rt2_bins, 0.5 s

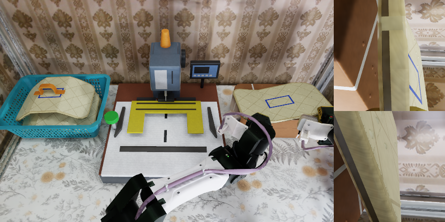R 488 -437 155, 98 5 -20, 20 -3 98, 8. L 473 -263 134, 87 -45 -20, 16 -12 98, 8. Camera 8 -4 704, 66 3 -75, 2 -100 -2

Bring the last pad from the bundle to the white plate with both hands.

0 128 129 128 129 128 129 255 129 129 139 122 120 130 255
